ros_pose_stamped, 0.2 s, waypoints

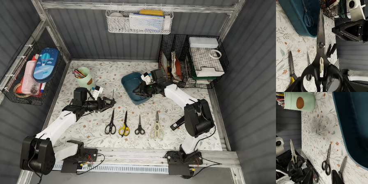R 344 -13 164, 11 82 -56, 9 -57 -82, 27. L 258 127 167, 32 -86 -40, -11 -45 88, 58. Camera -154 -40 963, 53 2 -85, 3 -100 0
right_pose: {position: {x: 0.3440, y: -0.0129, z: 0.1636}, orientation: {x: -0.883, y: -0.013, z: -0.068, w: 0.465}}
right_gripper: {position: 0.0270}
left_pose: {position: {x: 0.2576, y: 0.1272, z: 0.1667}, orientation: {x: 0.835, y: 0.039, z: 0.170, w: 0.522}}
left_gripper: {position: 0.0583}

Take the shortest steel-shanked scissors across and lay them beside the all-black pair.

right_pose: {position: {x: 0.3591, y: -0.0397, z: 0.1417}, orientation: {x: -0.953, y: -0.050, z: -0.058, w: 0.292}}
right_gripper: {position: 0.0265}
left_pose: {position: {x: 0.2187, y: 0.1660, z: 0.1165}, orientation: {x: 0.927, y: 0.039, z: 0.141, w: 0.345}}
left_gripper: {position: 0.0522}
